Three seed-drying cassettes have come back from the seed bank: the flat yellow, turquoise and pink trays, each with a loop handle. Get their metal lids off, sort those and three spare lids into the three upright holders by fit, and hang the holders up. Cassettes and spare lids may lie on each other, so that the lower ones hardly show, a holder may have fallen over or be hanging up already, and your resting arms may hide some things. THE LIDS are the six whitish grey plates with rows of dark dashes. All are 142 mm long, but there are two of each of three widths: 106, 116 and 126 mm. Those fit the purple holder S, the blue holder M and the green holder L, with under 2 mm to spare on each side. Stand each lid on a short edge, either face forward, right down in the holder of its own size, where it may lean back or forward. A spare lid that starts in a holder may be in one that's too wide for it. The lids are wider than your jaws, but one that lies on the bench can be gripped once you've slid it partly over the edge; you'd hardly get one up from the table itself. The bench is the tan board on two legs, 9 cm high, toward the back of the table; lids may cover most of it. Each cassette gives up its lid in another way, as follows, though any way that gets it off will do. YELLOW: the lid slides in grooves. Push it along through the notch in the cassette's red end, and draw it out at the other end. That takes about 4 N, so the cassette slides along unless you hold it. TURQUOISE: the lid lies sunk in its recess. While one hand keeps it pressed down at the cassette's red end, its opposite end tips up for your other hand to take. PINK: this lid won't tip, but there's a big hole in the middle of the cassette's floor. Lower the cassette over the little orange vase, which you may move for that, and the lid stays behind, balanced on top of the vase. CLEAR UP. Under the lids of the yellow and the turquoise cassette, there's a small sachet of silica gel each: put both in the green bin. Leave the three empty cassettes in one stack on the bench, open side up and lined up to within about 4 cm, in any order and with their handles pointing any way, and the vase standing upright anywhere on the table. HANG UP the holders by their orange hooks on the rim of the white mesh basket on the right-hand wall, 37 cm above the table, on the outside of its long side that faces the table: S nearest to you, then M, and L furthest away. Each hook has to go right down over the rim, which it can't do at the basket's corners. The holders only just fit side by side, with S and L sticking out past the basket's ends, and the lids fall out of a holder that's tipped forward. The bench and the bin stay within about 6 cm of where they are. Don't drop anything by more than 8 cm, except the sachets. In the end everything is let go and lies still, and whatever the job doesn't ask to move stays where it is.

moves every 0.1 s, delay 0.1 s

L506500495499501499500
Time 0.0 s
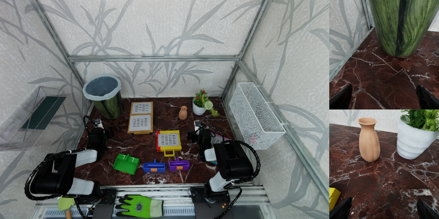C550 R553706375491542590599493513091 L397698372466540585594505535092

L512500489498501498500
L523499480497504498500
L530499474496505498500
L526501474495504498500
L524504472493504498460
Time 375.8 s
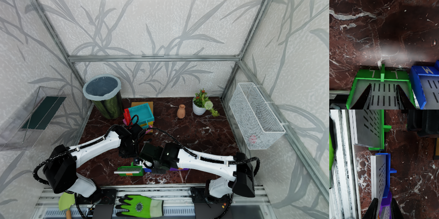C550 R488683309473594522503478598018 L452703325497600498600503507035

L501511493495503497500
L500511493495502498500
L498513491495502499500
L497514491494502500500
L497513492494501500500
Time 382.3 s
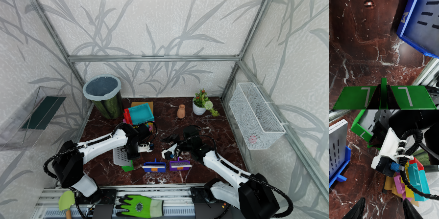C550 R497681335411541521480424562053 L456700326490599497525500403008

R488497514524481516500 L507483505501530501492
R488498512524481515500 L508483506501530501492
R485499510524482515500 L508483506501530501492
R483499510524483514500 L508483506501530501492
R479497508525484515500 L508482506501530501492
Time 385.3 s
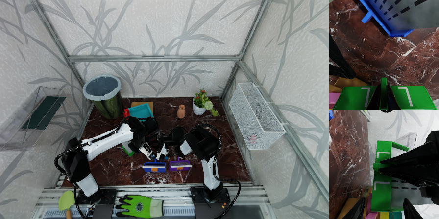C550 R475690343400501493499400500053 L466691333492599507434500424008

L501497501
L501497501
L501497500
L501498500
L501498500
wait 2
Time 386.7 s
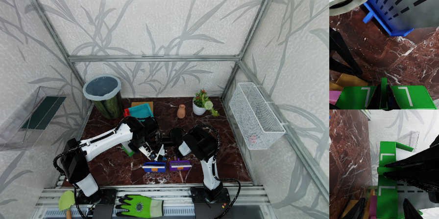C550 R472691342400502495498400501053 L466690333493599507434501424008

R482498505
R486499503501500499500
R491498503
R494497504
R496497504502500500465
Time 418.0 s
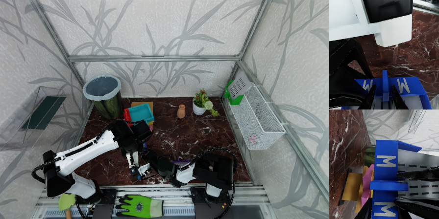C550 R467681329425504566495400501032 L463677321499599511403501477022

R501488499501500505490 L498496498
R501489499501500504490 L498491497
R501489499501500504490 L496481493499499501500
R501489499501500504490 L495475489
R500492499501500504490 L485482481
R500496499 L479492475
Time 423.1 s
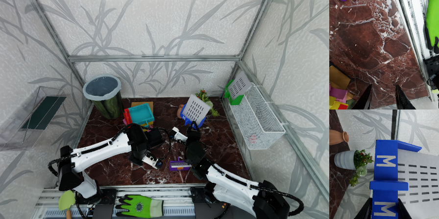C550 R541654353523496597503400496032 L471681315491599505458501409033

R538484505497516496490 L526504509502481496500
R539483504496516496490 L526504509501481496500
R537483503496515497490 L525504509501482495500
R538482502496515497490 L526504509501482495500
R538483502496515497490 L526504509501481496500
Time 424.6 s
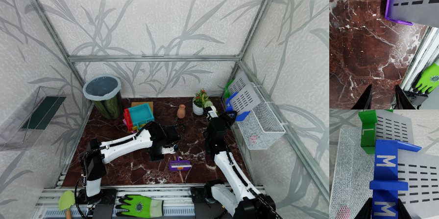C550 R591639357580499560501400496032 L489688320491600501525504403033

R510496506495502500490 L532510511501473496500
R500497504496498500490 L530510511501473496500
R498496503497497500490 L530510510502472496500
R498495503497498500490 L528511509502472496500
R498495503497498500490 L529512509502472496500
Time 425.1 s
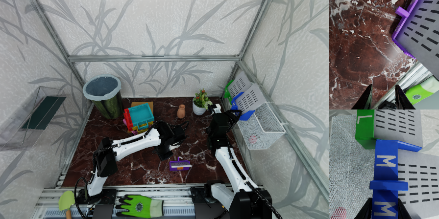C550 R596639358583500556501400498032 L498692323493600499554503416033

R499496502 L529513510501473496500
L530513510501473496500
L530514510501472496500
L529514509502472496500
L528514508502472496500
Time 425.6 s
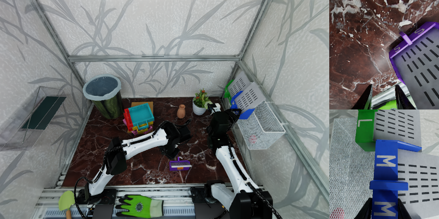C550 R595639359582502557501400501032 L506697325495600498579503439033

R500498499 L528515508502472496500
R500497499 L528516508502472496500
R500497499 L528517508502472496500
R501497499 L526518508501472497500
R501498499 L524517507501474497500
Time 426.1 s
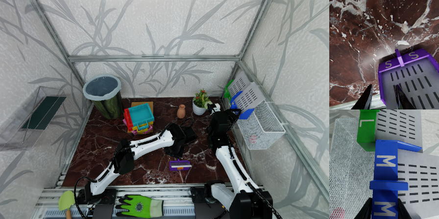C550 R595639359582502557501400502032 L514703327497600499595502468033

R501498499 L518513506501480497500
L514512503501483498500
L514511503502486498500
L515512504502488498500
L514513504502489498500
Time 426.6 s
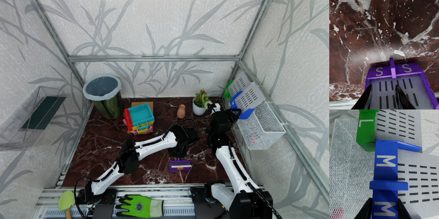C550 R595639359582502557501400502032 L518707327498600498600502491033

L512513505502490499500
L511512505502491499500
L511512504502493499500
L508510503502495499500
L508507504502497499500
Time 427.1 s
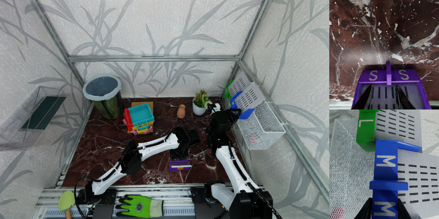C550 R595639359582502557501400502032 L520710327498600498600502502033

L507505505
L506505505
L505505505
L504505504
L503505504
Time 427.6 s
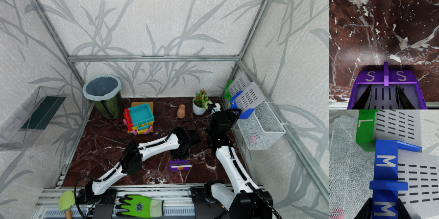C550 R595638359582502557501400501032 L521711327499600499600501504033

L502503503
L502501503
L502499503
L501499502
hold
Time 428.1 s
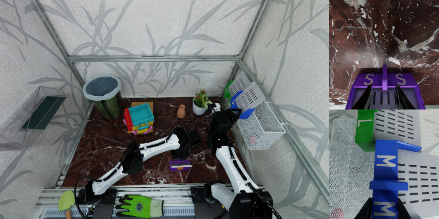C550 R595638359582501557501400501032 L522712328499600499600501504033

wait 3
R501500502500498500490 L500504500
R503500504501497500490 L501508500
R509501504500497499490 L500518500
R514502504500497499490 L499527499
R514507502499498499490 L497529498
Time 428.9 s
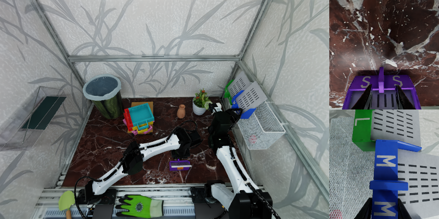C550 R598638359582501558501400500032 L523714329500600500600500504033

R511512501498500498490 L499521499
R504519501497499497490 L500513500
R502525500496500497490 L499508500
R502526500495501497490 L498504499
R501525501495501497490 L497502499499500500467
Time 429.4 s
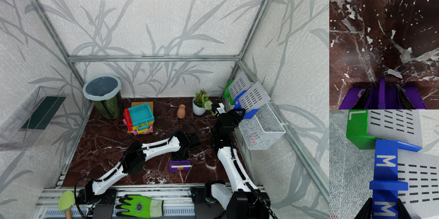C550 R600639359581498558500400497032 L523720328500600500600500504033

R500523502495500496490 L496503498499500501467
R499525502495500496490 L495502498499500501487
R499526503494500496490 L497502498499500500493
R499526503495500496490 L497502498499500500493
R499525502495500497490 L497502498499500501493
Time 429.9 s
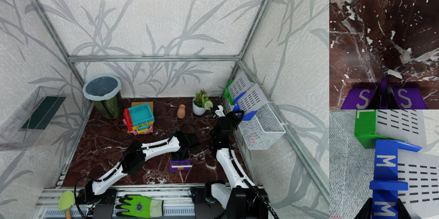C550 R600642359581495558496400496032 L522720329500600501600500504008

R498525502495500497490 L497503498
R499522502495500498490 L497503498
R499520502495500498490 L497502498
R499519501494500498490 L497502498
R499519501494500499490 L498502498
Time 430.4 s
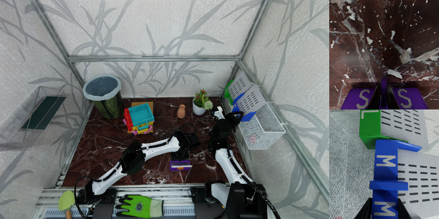C550 R600643359581492558494400495032 L522720329500600501600500504008

R499519501494500499490 L498502498
R499519502494500499490 L498502498
R499518502494500499490 L498502498
R499513502495500500490 L498502499
R499506501 L499502499
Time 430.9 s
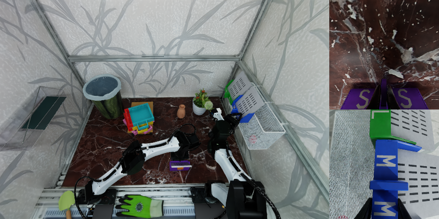C550 R600647359581493558493400498032 L522720328500600501600500504008

R499506501497500500490
R499506501497499500490
R499506501497499500490
R499506501497500500490
R499506501
R499506501
R499505501
R499505501
R499505501
R499505501
R500505501
R500505500
R500505501
R500505501
R500504501
R500504501
R500504501
R500504501
R500504501
R500504501
R500503500
R500503501
R500503501
R500502500
R499502500
R500502500
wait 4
R499501500499499500523 L499495500
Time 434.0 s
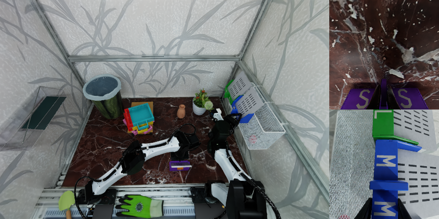C550 R600647359582494557494400498032 L522720328499600501600501504008

R499501500499499500523 L499489500
R500495500502499500516 L499477500499502500493
R501488500507500501500 L498464500499504500493
R501488500507500501500 L497459501500512499492
R501488500507500501500 L498454504502519496492
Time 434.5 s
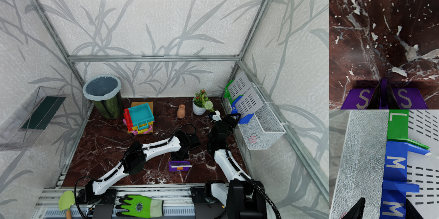C550 R600651359581497558493400506054 L521719327495600497600505503008

R501488500507500501500 L497455507503525493492
R500488500507500501500 L496457509503528492492
R501488499507500501500 L495455510503530490492
R502488499506501500500 L493449513504530489492
R502489499506501500500 L493445515505530487492
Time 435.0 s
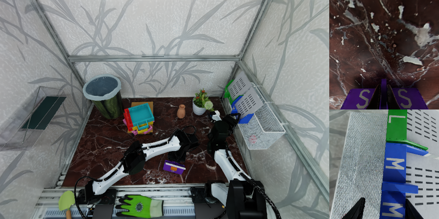C550 R600651360581497559493400505054 L515719325487599493596511474008

R502490498505501500500 L494444516506530486492
R501492499503501500500 L494447515506531486492
R501495499 L494451515506531486492
R501498499 L493453515506531486492
R501500498 L493454515506531487492
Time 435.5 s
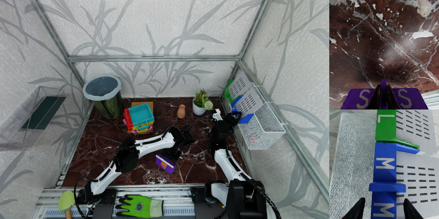C550 R600648360581494559493400500054 L506713326487599493582507443008

L493454515506531486492
L492455515506531486492
R501501499 L490456514506532487492
L490456514506532487492
L490457514507532486492
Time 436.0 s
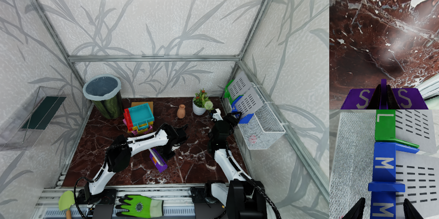C550 R600648360581494559493400500054 L498709327487599492557501418008

L489458513507531486492
L488459513507531487492
L489460514507531487492
L489461514507531487492
L487463513507531487492
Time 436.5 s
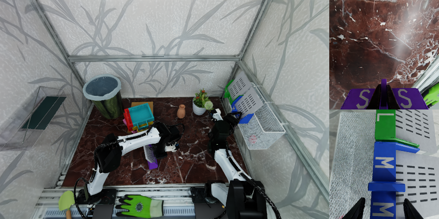C550 R600648359581494558493400500054 L490704327488599492525495403008

L486463513508532487492
L486463513508532487492
L486464513508532487492
L486465514509532488492
L485467514509532488492
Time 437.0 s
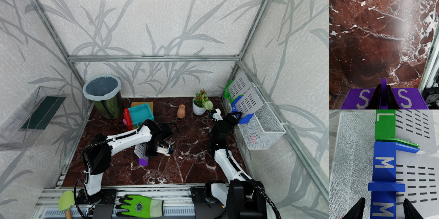C550 R600648359581494558493400500054 L481700327490599492490490401008

L485468514509532488492
L484469515509532488492
L485470516509531489492
L492472515510524489492
L494474515510520490492
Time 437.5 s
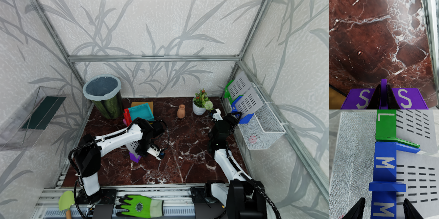C550 R600648359581495558493400500054 L472697328491599491457489410008

L494475515510517490492
L494475517510515490492
L495475517511513490492
L499475515511510490492
L500476515511508491492
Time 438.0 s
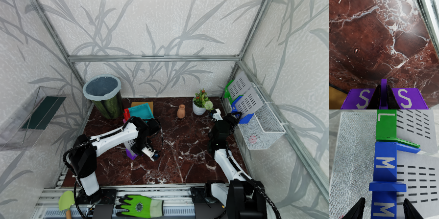C550 R600648359581495558493400500054 L468697329492599491442488419008

L499476516511507491492
L497476517511507491492
L497476516511506491492
L500476515511505491492
L503477514511503491492
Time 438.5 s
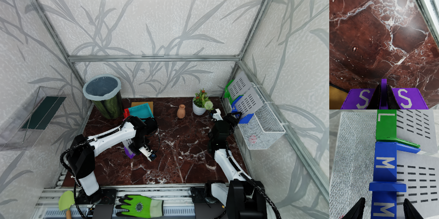C550 R600648359581495558493400500054 L465696330493599491437489423008

L504478513511502492492
L504478513511502492492
L504478513511501492492
L504479512510501493492
L503484509508501494492
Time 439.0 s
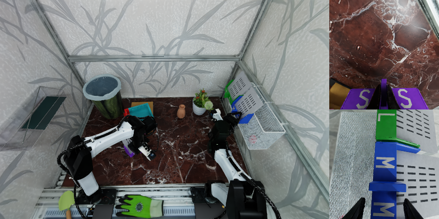C550 R600648359581495558493400500054 L466694331497600495435494424008

L502491506505501497492
L502496505503500499492
L501499503
L501500502
hold
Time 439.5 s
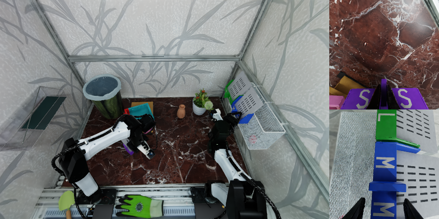C550 R600648359581495558493400500054 L466690333500600500434500425008

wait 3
R498501495500502500500
R495501490500504500500
R487502486500503500500
R478504484500500500500
R469510490499492499500
